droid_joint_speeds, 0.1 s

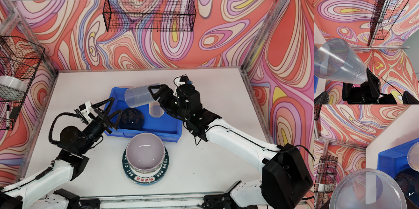R joints 36 83 56 10 -6 68, 371 -24 256, 72 63 -30, 0 -43 -90, 71. L joints -22 66 19 56 16 -95, 311 124 261, 77 -62 14, -8 13 99, 90. Camera -80 -19 848, 56 -2 -83, -3 -100 0

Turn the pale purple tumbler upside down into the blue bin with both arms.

[-0.12, -0.11, 0.37, -0.84, -0.14, -0.72, 0.67, 0.31, -0.41, 0.28, -1.12, 0.35, 0.78, 0.00]
